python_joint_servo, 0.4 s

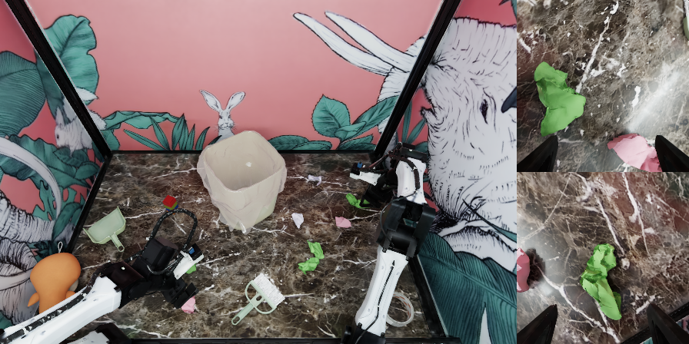R joints -23 142 132 -76 -20 -79, 477 -449 68, 18 28 -94, 83 -55 0, 85. L joints -34 60 30 -33 6 14, 186 151 61, 29 -35 -89, -76 -65 1, 91. Camera -104 -57 912, 63 -1 -78, -1 -100 0
right.servo_j([-0.405, 2.478, 2.303, -1.332, -0.343, -1.386])
right.gripper.move(0.085)
left.servo_j([-0.589, 1.050, 0.522, -0.573, 0.105, 0.241])
left.gripper.move(0.091)

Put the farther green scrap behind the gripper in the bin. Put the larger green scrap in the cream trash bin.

right.servo_j([-0.395, 2.487, 2.201, -1.224, -0.343, -1.375])
left.servo_j([-0.341, 1.285, 0.622, -0.449, 0.232, 0.480])
left.gripper.move(0.092)
